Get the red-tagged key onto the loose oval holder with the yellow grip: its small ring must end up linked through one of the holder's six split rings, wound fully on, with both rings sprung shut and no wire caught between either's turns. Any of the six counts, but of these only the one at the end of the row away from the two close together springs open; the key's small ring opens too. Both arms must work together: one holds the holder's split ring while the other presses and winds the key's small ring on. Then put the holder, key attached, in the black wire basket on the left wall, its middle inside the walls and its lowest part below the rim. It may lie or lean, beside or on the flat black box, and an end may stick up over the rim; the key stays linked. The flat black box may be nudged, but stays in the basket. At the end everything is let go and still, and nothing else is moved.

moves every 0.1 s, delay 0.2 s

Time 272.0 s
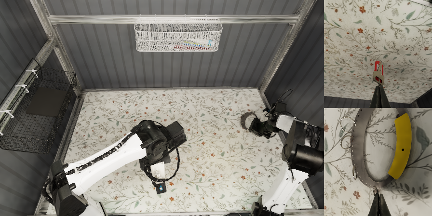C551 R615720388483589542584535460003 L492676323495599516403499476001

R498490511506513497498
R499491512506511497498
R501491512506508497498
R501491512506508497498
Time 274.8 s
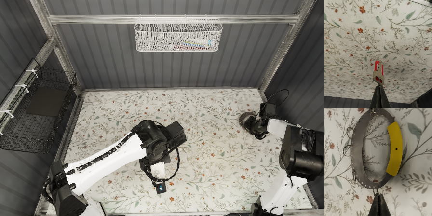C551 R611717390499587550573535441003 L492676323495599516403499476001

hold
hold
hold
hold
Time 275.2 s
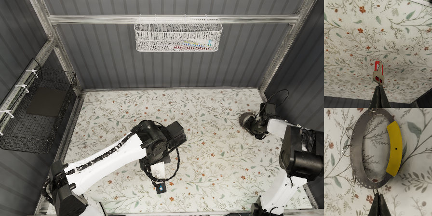C551 R611718389499587549573535441003 L492676323495599516403499476001

hold
R500503500
R500505500
R500506501
R500507500
R500507500500500500514
R500508500500500500510
R500508500500500500507
R500508500
R500508499
R500508499
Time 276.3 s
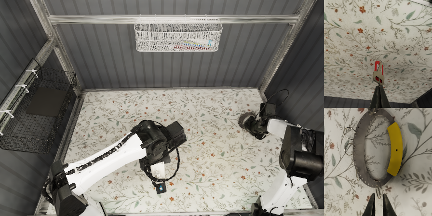C551 R611717390499587550573535441013 L492676323495599516403499476001

R500509498500495506500
R500509498501491513500
R499510497501486518500
R501509498502485520500
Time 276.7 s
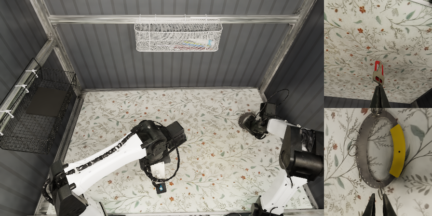C551 R610717390496586551573538443013 L492676323495599516403499476001

R497504500503482522500
R492501501504481523500
R491500499504480523500
R490502496503480524500
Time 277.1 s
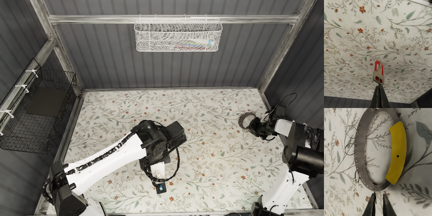C551 R613719391476582552571552452013 L492676323495599516403499476001

R489502493501484519500
R489502492500489513500
R488501491499493509500
R491500493499495506500
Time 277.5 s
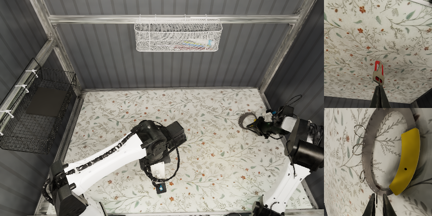C551 R613719392455573551567565464013 L492676323495599516403499476001

R494501494499497505500
R495502495498498505500
R497502496498498504500
R499503497498499503500
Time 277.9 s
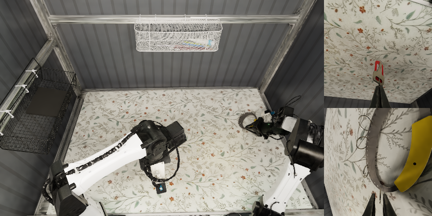C551 R611719391450571549565568467013 L492676323495599516403499476001

R500502498
R500501498
hold
hold
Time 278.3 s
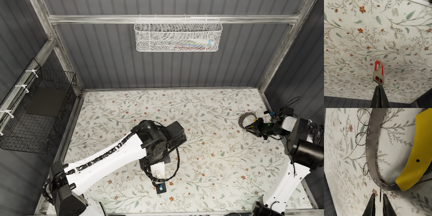C551 R610719390447571547564570467013 L492676323495599516403499476001

hold
R501502499
R501503498
R501503498
R501503499
R500503499
R500503499
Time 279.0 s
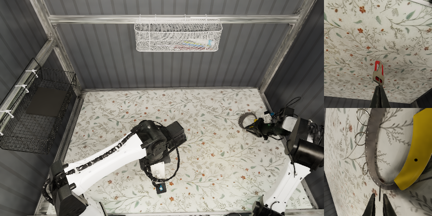C551 R611719390447570548564570467013 L492676323495599516403499476001

R500503499
R500502499
R499502499
R500502499
R499502499
hold
R500501499500500500487
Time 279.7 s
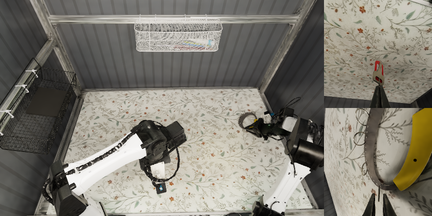C551 R611720390447570548564570467013 L492676323495599516403499476001

R500500499500500500487
hold
hold
hold
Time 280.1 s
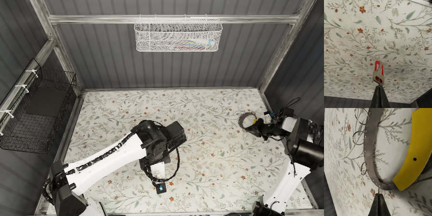C551 R611720390447570547564570467002 L492676323495599516403499476001

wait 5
R500495500
R500491500
R495482498507496497498
R490472496513492495498
R486463495519488493498
R485455499524486491498
R484452502526484490498
R483454502527484490498
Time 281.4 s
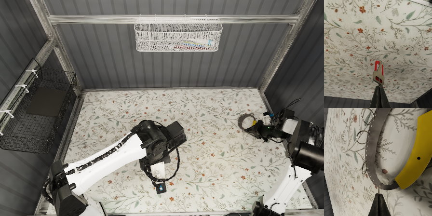C551 R608717386447569549568570476002 L492676323495599516403499476001

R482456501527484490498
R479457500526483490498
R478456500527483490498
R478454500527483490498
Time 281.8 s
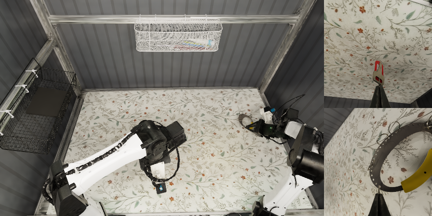C551 R605707385446563556575566500002 L492676323495599516403499476001

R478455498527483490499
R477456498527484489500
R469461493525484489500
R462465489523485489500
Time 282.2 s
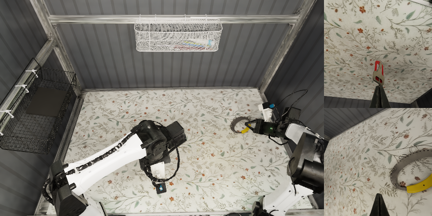C551 R600696383443555561579555525000 L492676323495599516403499476001

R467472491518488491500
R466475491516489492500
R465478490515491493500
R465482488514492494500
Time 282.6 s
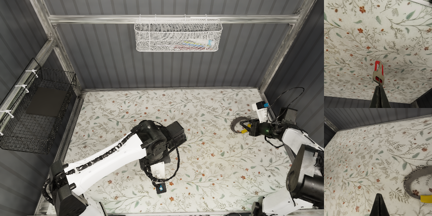C551 R591689379439549562579542544000 L492676323495599516403499476001

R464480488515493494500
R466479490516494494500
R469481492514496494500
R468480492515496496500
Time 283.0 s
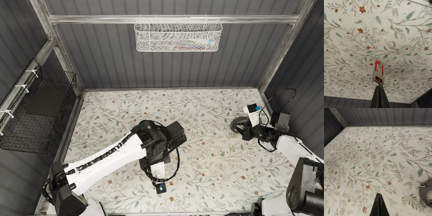C551 R579686374435545561575533557000 L492676323495599516403499476001

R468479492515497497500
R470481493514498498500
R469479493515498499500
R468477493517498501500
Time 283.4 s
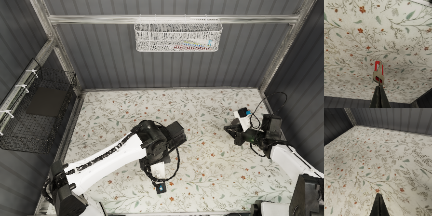C551 R567684368431541559571523567000 L492676323495599516403499476001

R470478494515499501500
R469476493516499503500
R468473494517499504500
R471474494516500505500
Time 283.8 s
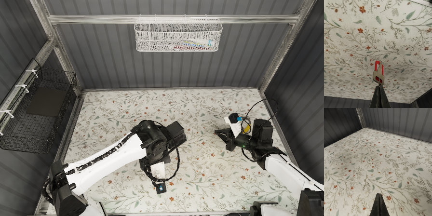C551 R556682363426535558566516574000 L492676323495599516403499476001

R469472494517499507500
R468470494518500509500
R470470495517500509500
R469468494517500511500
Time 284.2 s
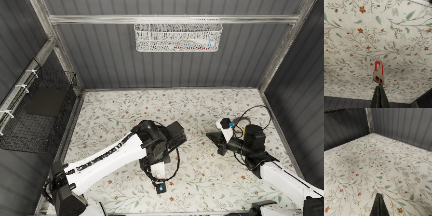C551 R545680358422527556560510579000 L492676323495599516403499476001

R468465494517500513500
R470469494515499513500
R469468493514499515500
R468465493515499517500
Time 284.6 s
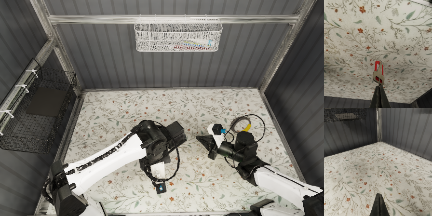C551 R534678352416516552553504584000 L492676323495599516403499476001

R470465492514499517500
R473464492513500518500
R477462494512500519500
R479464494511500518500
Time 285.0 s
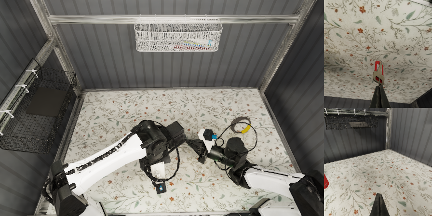C551 R522676348412505547547502588000 L492676323495599516403499476001

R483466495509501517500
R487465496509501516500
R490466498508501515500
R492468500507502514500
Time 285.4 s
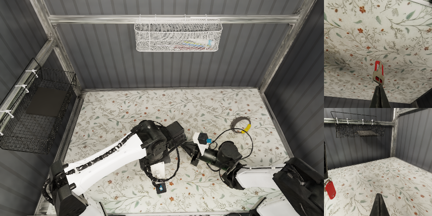C551 R515674345410495542542501591000 L492676323495599516403499476001

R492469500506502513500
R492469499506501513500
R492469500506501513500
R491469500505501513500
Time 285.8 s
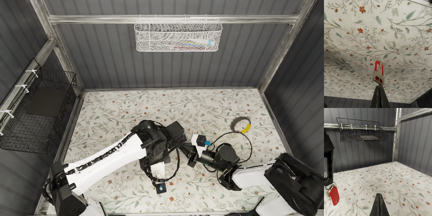C551 R512673343409490541541500591000 L492676323495599516403499476001

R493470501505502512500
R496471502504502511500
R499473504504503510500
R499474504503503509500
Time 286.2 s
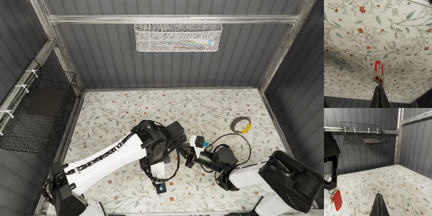C551 R510672342409486539539500592000 L492676323495599516403499476001

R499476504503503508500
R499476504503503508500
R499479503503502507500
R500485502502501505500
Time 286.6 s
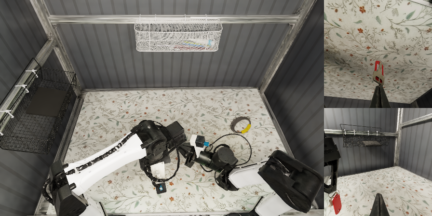C551 R510670342410483540540500592000 L492676323495599516403499476001

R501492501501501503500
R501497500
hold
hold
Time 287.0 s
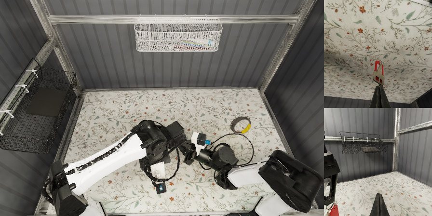C551 R509665343412477541542501591000 L492676323495599516403499476001

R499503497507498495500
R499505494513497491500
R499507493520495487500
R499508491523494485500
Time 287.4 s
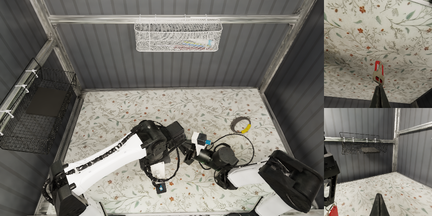C551 R509665343411477540542498591000 L492676323495599516403499476001

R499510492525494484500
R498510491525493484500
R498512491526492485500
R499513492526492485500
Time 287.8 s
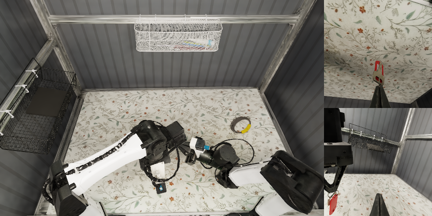C551 R509666341407480531536475590000 L492676323495599516403499476001

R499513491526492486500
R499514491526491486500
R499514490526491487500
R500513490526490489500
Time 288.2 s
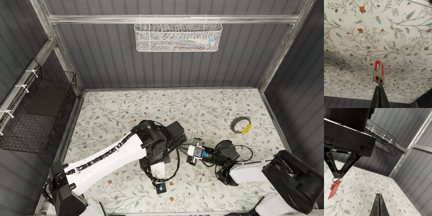C551 R509667339404484522527453584000 L492676323495599516403499476001

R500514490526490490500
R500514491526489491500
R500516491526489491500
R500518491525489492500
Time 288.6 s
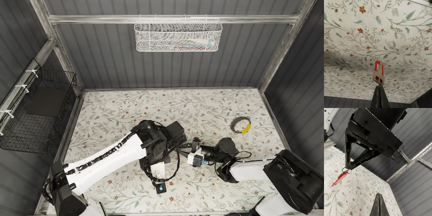C551 R508669336401489509514428568000 L492676323495599516403499476001

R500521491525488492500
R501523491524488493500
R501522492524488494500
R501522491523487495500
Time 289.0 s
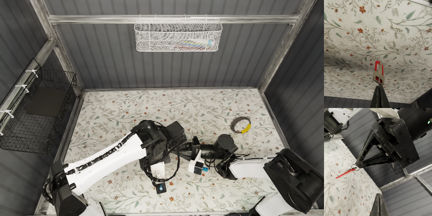C551 R507670333400492497505411546000 L492676323495599516403499476001

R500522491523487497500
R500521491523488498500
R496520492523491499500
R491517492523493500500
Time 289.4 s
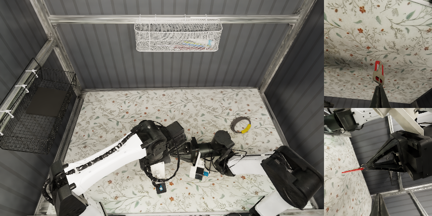C551 R507672331401496484501402521000 L492676323495599516403499476001

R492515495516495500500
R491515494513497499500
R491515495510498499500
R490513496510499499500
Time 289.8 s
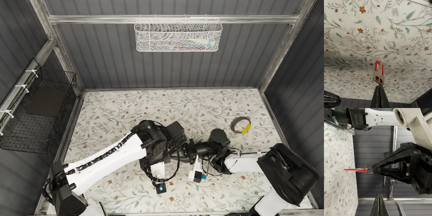C551 R504673329402498479503400497000 L492676323495599516403499476001

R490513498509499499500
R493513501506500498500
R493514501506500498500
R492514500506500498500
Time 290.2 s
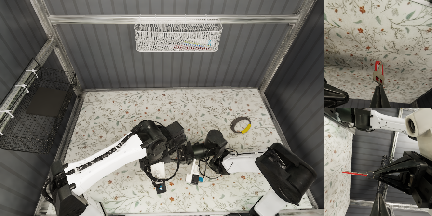C551 R502673327403498477506401485000 L492676323495599516403499476001

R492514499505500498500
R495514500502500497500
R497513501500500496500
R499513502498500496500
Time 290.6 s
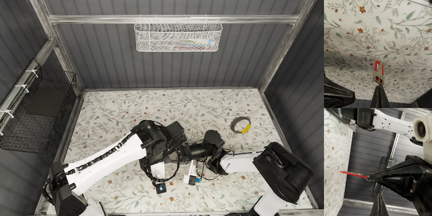C551 R500674327403498476508403475000 L492676323495599516403499476001

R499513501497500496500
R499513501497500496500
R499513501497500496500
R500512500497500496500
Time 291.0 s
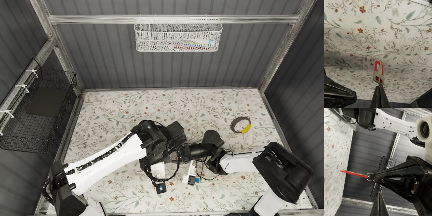C551 R499674327403498477508404473000 L492676323495599516403499476001

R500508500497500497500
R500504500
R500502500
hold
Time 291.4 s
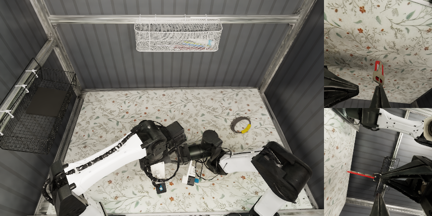C551 R499676328403501478505403476000 L492676323495599516403499476001

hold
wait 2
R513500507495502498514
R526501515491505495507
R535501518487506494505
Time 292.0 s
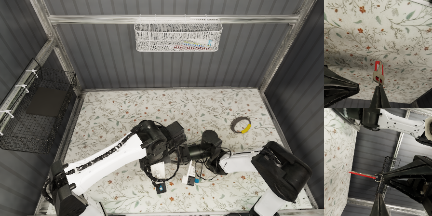C551 R499677328403501478504403477001 L492676323495599516403499476001

R539501516482508492500
R536503511478508491500
R532507508475508490500
R530510507472509490500
